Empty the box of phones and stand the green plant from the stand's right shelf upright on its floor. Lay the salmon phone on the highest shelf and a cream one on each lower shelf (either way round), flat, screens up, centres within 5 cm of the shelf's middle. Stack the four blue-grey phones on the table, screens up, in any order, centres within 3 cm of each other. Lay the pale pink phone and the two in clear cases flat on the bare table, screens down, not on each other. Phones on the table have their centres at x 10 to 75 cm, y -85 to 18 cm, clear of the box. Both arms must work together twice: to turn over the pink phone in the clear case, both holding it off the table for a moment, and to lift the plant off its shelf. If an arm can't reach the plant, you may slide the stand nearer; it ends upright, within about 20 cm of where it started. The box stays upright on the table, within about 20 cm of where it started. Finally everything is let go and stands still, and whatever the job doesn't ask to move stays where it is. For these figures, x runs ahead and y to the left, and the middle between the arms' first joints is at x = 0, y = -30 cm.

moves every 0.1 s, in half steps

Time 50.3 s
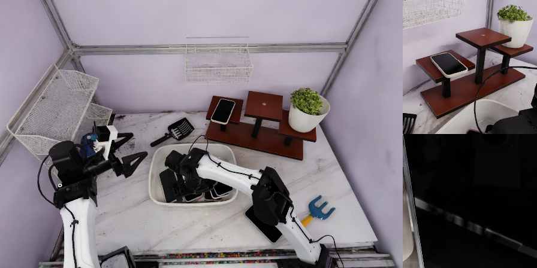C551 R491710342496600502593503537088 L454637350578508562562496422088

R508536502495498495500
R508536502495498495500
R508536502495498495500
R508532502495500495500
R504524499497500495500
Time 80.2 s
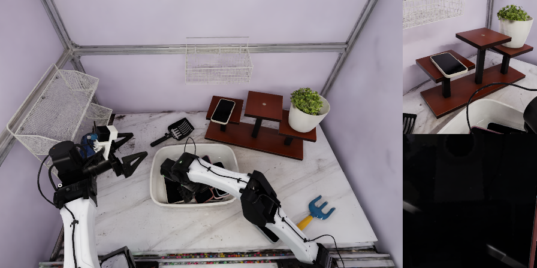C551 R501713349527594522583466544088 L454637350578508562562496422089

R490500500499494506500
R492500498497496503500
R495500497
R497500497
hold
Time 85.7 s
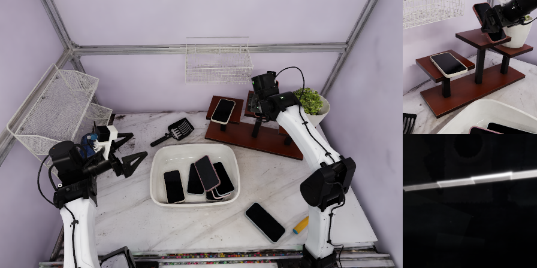C551 R564653412525563574596492474075 L454637350578508562562496422089

R499472504513500505490
R496476499509498504490
R497476497507498504490
R496476499507498504490
R496476499507498504490
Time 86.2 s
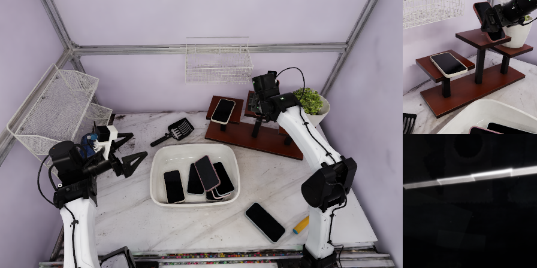C551 R565652413526561575596493473075 L454637350578508562562496422089

R496476499507498506490
R497478497505498503490
R497482495
R497488497
R496494499
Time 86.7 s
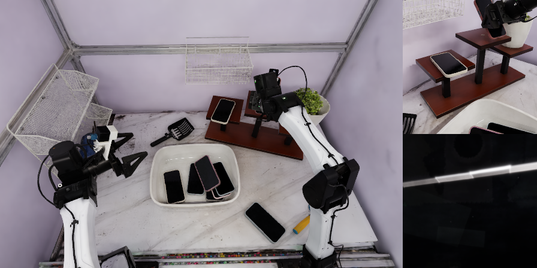C551 R565649412525559576596494473075 L454637350578508562562496422089

R496500499
R496502501
R496502501
hold
hold
R498500502500498502506
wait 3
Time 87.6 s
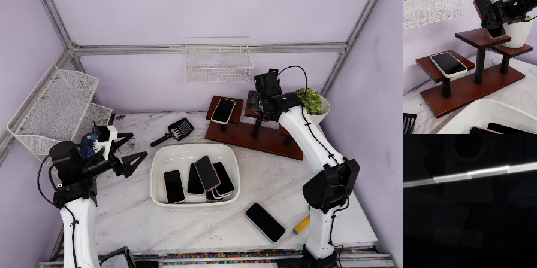C551 R564650412524560577596495474075 L454637350578508562562496422089

hold
R502512502
R503526505
R503536513
R506542518
R508536522
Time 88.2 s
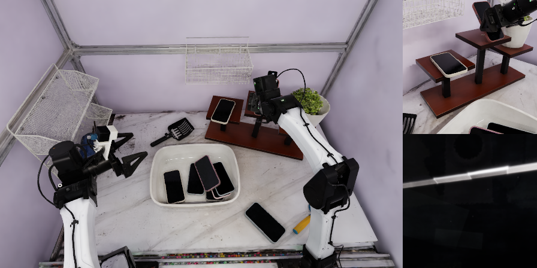C551 R564652414523559577596496474075 L454637350578508562562496422089

R510542522
R508550520
R506558518
R507564516492502498500
R507572514490502498500
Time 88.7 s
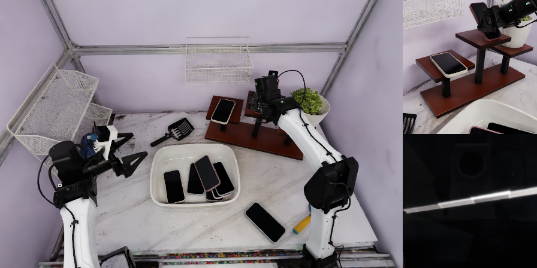C551 R565653417523556580596498474075 L454637350578508562562496422089

R506570509488500498500
R507568508488500498500
R505568505486500497500
R505566505486502497500
R505566503484502497500
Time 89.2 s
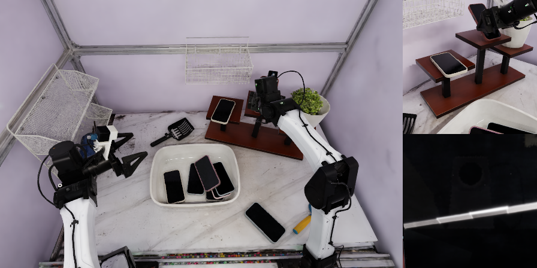C551 R565653418523554581597498474075 L454637350578508562562496422089

R505566503484502497500
R505566503484502497514
R504564501484502499514
R502550498486500497510
R495516495494498499500
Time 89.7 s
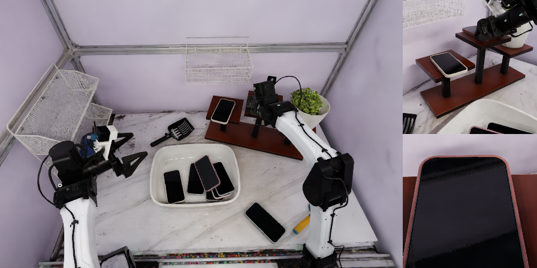C551 R566661419525558578596497472088 L454637350578508562562496422089

R494502491
R494502491
R490464479
R489424467
R448428438485500493500
